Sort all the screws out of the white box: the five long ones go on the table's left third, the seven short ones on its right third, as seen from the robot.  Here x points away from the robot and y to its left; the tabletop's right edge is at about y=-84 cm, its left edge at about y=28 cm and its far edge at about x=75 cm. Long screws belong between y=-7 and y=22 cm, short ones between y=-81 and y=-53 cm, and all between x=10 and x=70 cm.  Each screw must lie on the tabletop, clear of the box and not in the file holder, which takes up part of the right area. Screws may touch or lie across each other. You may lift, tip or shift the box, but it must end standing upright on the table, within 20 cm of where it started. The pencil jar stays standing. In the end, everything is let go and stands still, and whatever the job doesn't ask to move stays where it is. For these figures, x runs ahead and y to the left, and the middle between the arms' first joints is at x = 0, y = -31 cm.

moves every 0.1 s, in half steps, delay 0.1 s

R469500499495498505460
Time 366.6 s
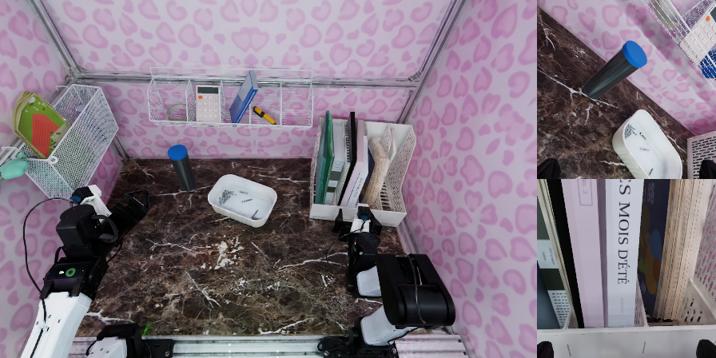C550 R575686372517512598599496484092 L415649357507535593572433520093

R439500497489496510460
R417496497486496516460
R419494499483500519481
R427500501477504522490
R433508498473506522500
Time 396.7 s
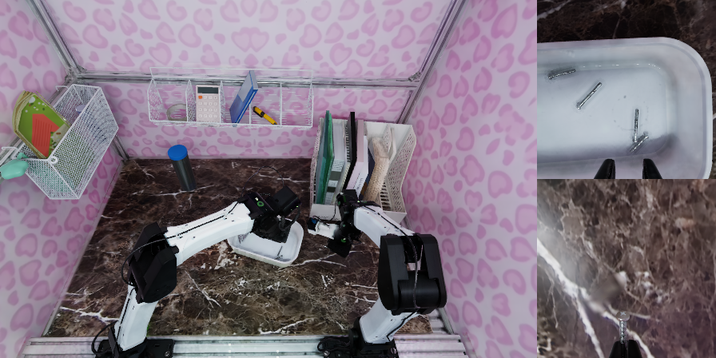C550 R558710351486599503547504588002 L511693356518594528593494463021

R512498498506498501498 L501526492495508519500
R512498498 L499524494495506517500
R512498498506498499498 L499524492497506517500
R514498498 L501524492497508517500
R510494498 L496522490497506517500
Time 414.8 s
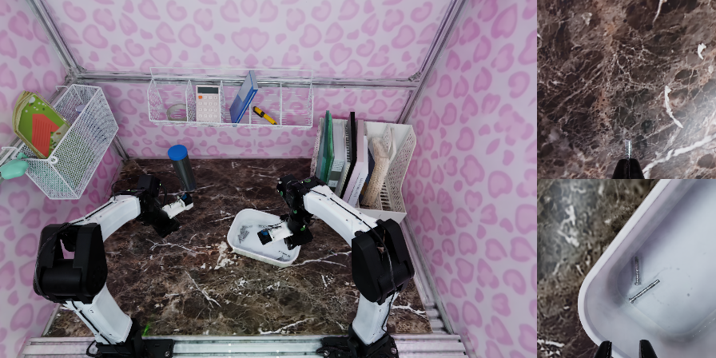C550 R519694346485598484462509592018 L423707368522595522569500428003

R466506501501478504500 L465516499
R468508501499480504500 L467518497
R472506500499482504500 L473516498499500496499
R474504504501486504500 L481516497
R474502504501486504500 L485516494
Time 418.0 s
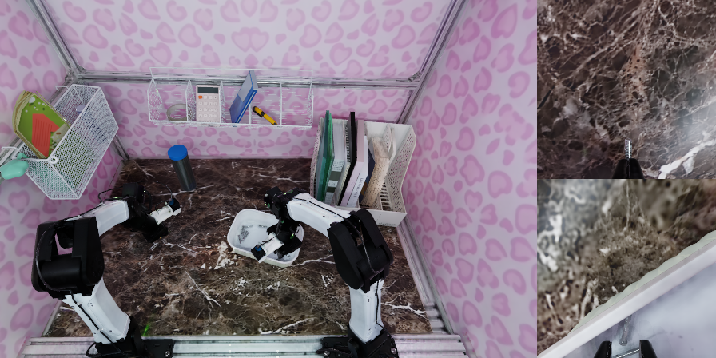C550 R511709346485597480440507580018 L414714367524595521570498429003

R512536496 L499508508
R511536494 L499508508
R511526494 L499506508
R512524496 L500506510
R511524494 L499508508
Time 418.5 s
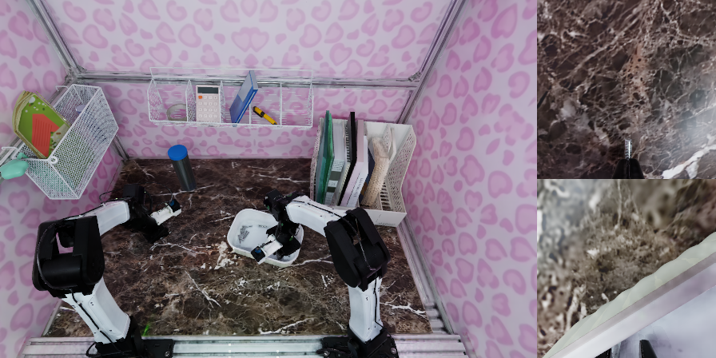C550 R511713347485597481440506580018 L414716367524595522570499429003

R513530494 L499510508
R515528492497502494500 L499508508
R515522492497502494500 L499504508
R513516492 L499502508
R513512492 L499500508
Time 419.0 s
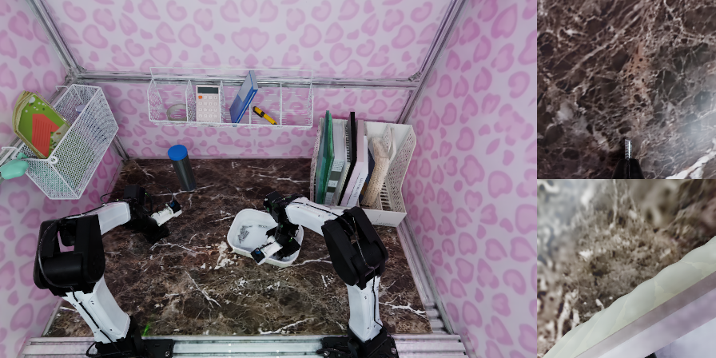C550 R511715347485597481440506580018 L414717367524595522570498429003

R515512492 L499500508
R513510494 L499500508
R512506496 L499500506
R510506496 L501500504
R510506496
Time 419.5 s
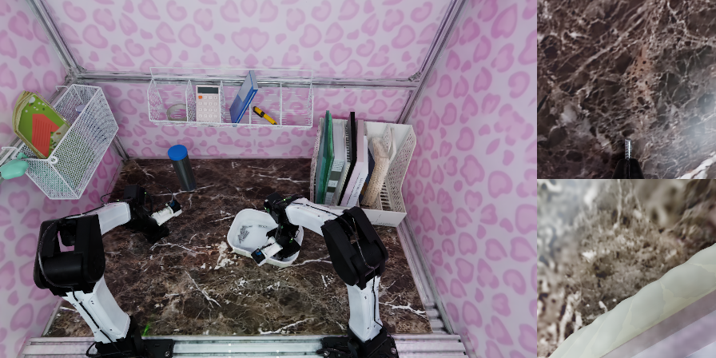C550 R511716346485597480440507580018 L414717368524594523570500429003

R510506496
R510506496
R509506494
R509506494
R507506495
R509506494
R510506496
R510506496499500496481 L498500500500498500518
R509506494499500496481 L500500500500498500518
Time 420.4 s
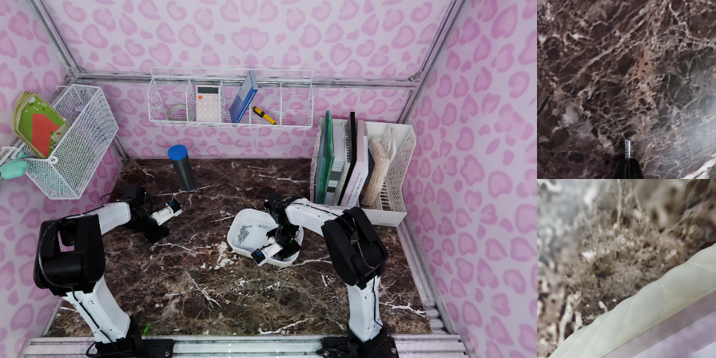C550 R511716347484597482440505580005 L414717368524594523570500429006

R513506490495500495494 L500500500500498500513
R510506488495500495500
R510506488495500495500
R510506488495500495500
R512464488495500495497 L498460500
